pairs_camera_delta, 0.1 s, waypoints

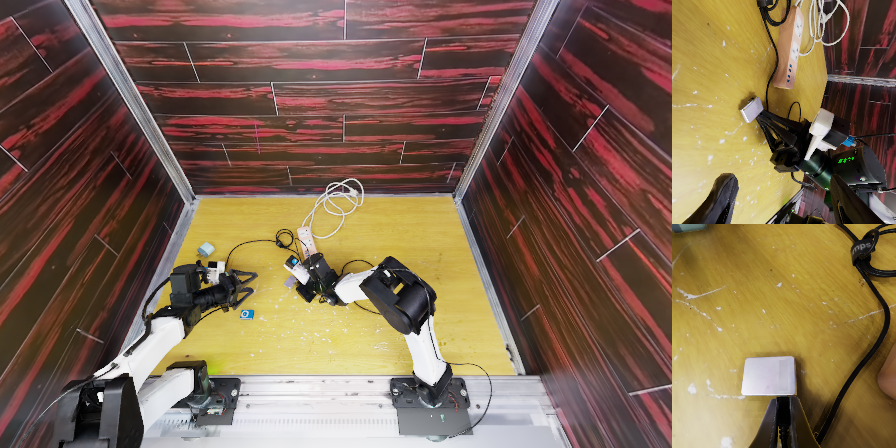R -125 198 960, -62 11 78, 56 -64 53, 10. L -252 177 842, 70 -16 70, 34 -78 -52, 67. Camera 891, -1 -63 -78

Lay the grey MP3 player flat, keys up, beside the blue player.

R: position x=-6 y=-29 z=-30 rotation rx=-8.8 ry=-4.9 rz=+9.0 grip=-10 | L: position x=+0 y=+0 z=+0 rotation rx=+0.2 ry=+0.1 rz=+0.7 grip=+1
